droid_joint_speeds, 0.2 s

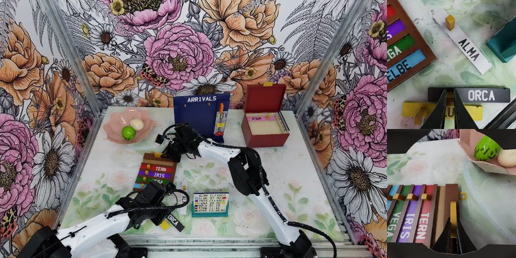R joints 41 149 121 -19 -32 -29, 423 180 34, 10 77 -63, 99 -13 0, 10. L joints -38 59 19 -23 2 3, 172 161 25, 34 -31 -89, -68 -74 0, 11. Camera -140 58 887, 65 -2 -76, -1 -100 2

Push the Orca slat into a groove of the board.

[0.00, 0.00, 0.00, 0.00, 0.00, 0.00, 1.00, 0.23, -0.21, 0.35, -0.58, 0.09, 0.17, 1.00]
